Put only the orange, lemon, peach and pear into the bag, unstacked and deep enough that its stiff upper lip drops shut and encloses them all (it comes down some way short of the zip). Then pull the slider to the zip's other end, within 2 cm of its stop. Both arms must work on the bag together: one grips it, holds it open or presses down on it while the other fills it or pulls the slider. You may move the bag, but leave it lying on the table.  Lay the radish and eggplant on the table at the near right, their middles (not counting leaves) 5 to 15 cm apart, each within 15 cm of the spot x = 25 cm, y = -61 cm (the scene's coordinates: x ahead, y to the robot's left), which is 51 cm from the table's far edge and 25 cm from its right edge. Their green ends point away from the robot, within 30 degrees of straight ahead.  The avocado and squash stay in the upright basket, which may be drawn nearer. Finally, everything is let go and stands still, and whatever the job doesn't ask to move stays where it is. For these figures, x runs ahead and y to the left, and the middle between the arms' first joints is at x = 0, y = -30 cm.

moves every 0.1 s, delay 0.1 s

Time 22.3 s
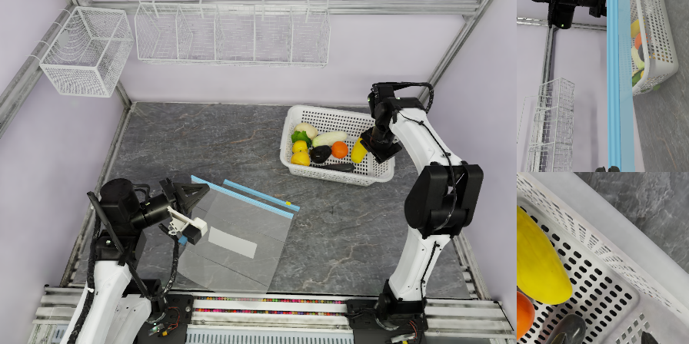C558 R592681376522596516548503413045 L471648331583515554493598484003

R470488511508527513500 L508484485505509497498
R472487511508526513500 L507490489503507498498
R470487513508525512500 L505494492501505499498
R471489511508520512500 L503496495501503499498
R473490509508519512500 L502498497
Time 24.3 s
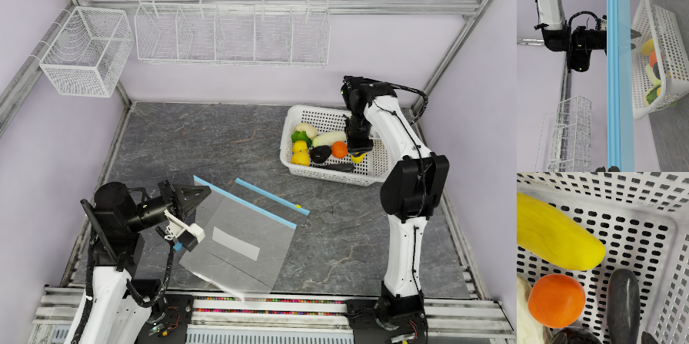C558 R577680382520597510500510401045 L473643327588508547496599491003

R499493500
R501496499
R501497499
R502498499
R501498499
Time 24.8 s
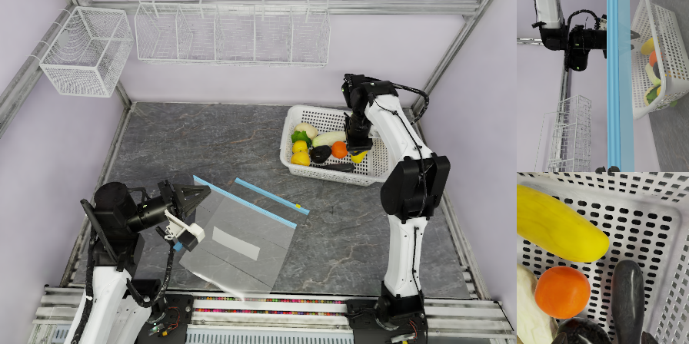C558 R576679383517598512498512401045 L473643327588508547496599491003

R501498499
R501499499
R501501499
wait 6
R499515497497500503500
R497528495494500507500
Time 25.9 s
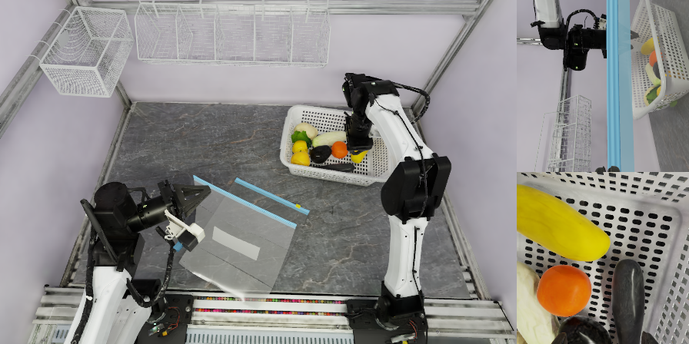C558 R576678383517598512498513401045 L473643327588508547496599491003

R494541494491500511500
R490547496490500514500
R491543498491500513500
R492546499492500511500
R493548498492500509500
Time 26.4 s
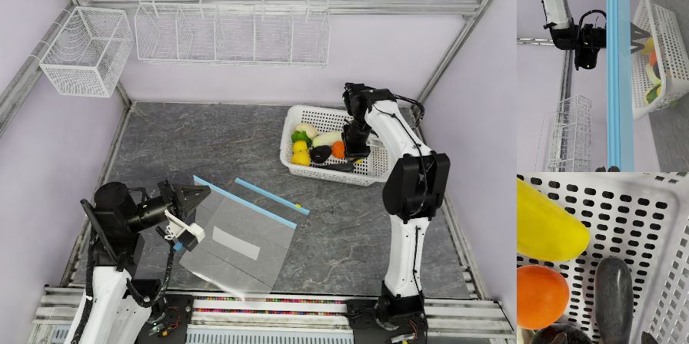C558 R574688380508600505499505400045 L473643327588508547496599491003

R494546498493500508500
R496538500494501506500
R498534501496501505500
R498532500496501504500
R499532499496501503500
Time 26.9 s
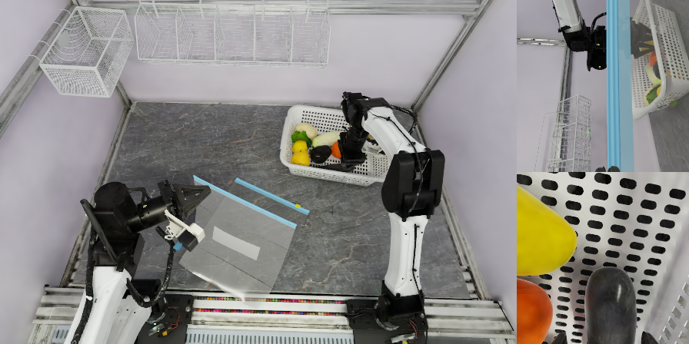C558 R572696380502600502499502400045 L473643327588508547496599491003

R500530499496501503500
R500529499496501502500
R500530498495501502500
R500531497495501502500
R500529497495501502500
